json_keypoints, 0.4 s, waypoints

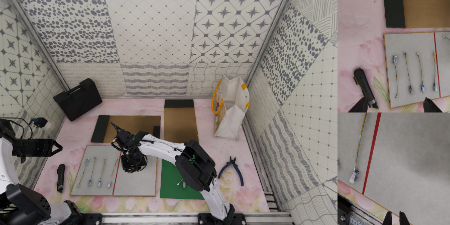R 201 100 79, -16 33 -93, 31 -88 -36, 10. L 236 400 229, 42 -25 -87, -11 -97 22, 63. Camera -116 -79 896, 63 0 -77, 0 -100 0
{"right": {"points": [219.9, 60.8, 191.0, 196.2, 113.6, 84.8, 205.5, 87.3, 73.9]}, "left": {"points": [185.5, 429.2, 333.9, 231.4, 359.4, 238.4, 240.9, 439.7, 220.2]}}

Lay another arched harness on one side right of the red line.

{"right": {"points": [229.5, -0.5, 201.6, 181.1, 31.9, 95.3, 206.9, 12.5, 83.2]}, "left": {"points": [185.6, 429.2, 333.9, 231.6, 359.6, 238.3, 241.0, 439.5, 220.3]}}
